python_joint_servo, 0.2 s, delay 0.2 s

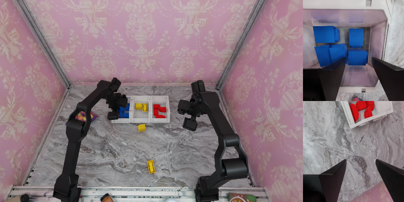R joints 6 90 81 -62 -3 -65, 348 -265 181, 32 8 -94, 90 -34 28, 59. L joints -16 139 124 -73 8 72, 453 148 51, 0 -14 -99, -100 -2 0, 52. Camera -121 -64 880, 63 0 -78, 1 -100 0
right.servo_j([0.099, 1.569, 1.414, -1.077, -0.050, -1.138])
right.gripper.move(0.059)
left.servo_j([-0.285, 2.420, 2.157, -1.267, 0.132, 1.259])
left.gripper.move(0.052)

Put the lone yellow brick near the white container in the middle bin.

left.servo_j([-0.315, 2.350, 2.207, -1.373, 0.128, 1.219])
left.gripper.move(0.053)
